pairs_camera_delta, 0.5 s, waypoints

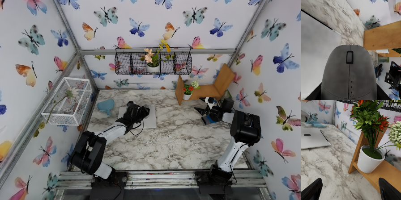R 359 27 938, -82 -35 46, 53 -77 35, 88. L -34 87 889, 50 -20 84, 61 -61 -50, 62. Camera 884, 0 -64 -77

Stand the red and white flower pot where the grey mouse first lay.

R: position x=+14 y=-39 z=+45 rotation rx=+1.3 ry=+1.8 rz=+3.9 grip=+1 | L: position x=-25 y=+2 z=+24 rotation rx=-1.2 ry=-12.4 rz=+12.6 grip=-10
